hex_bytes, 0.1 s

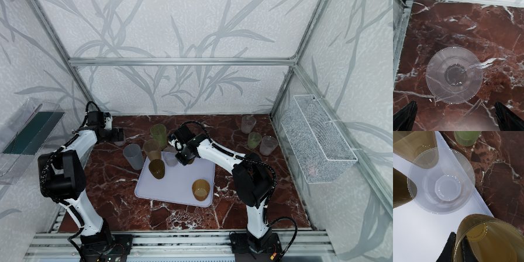R -66 775 472, -31 90 31, 65 -3 75, 8. L -444 770 597, -6 82 56, 99 -1 12, 95. Camera 883, 0 77 64, 100 0 0

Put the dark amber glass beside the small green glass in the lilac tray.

7F57FF8667B582F7E0F7B8397F78AC8007F8800000
